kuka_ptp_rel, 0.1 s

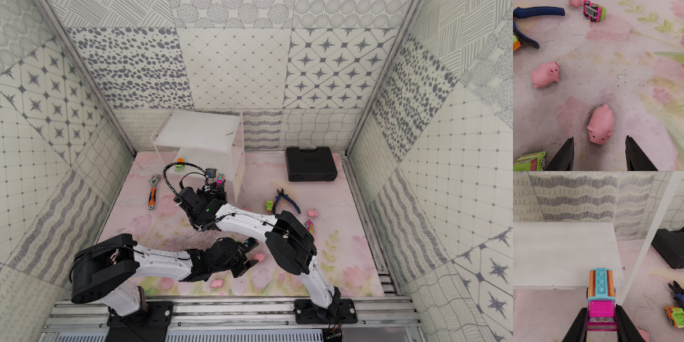R joints 60 121 98 -23 62 41, 384 62 204, 92 -17 -34, -17 -98 2, 28. L joints -66 94 35 20 -2 -1, 167 -60 60, 34 -70 -63, -90 -44 1, 49. Camera -119 -69 903, 63 -1 -77, -1 -100 1

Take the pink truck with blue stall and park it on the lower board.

R: PTP_REL {A1 -1.11, A2 0.61, A3 0.49, A4 1.92, A5 -1.05, A6 -1.65}
R: GRIP(17.4)
L: PTP_REL {A1 -0.14, A2 3.36, A3 0.52, A4 3.87, A5 -0.33, A6 -0.40}
L: GRIP(48.8)
